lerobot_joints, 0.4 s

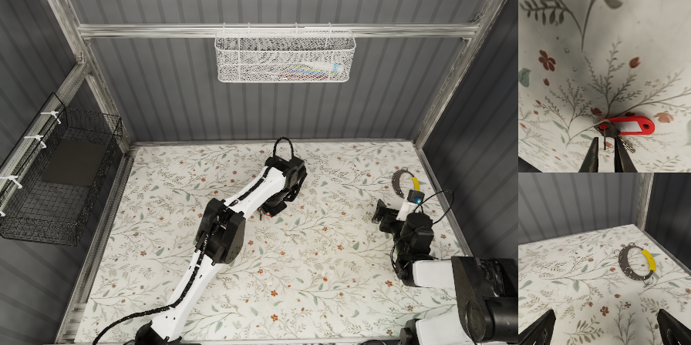R joints -4 84 16 51 8 7, 370 -352 110, 94 -20 -29, -24 -97 -8, 95. L joints -38 152 141 -83 -21 13, 426 49 25, 17 31 -94, -75 -57 -32, 15. Camera -121 56 884, 63 0 -77, -2 -100 -1
{"right_j1.pos": -4.3, "right_j2.pos": 83.8, "right_j3.pos": 16.3, "right_j4.pos": 51.1, "right_j5.pos": 8.4, "right_j6.pos": 6.7, "right_grip.pos": 100, "left_j1.pos": -38.1, "left_j2.pos": 152.1, "left_j3.pos": 141.5, "left_j4.pos": -82.5, "left_j5.pos": -20.6, "left_j6.pos": 12.5, "left_grip.pos": 16}

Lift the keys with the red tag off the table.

{"right_j1.pos": -4.3, "right_j2.pos": 83.8, "right_j3.pos": 16.3, "right_j4.pos": 51.1, "right_j5.pos": 8.4, "right_j6.pos": 6.7, "right_grip.pos": 100, "left_j1.pos": -38.1, "left_j2.pos": 151.6, "left_j3.pos": 141.5, "left_j4.pos": -82.5, "left_j5.pos": -20.5, "left_j6.pos": 12.5, "left_grip.pos": 16}
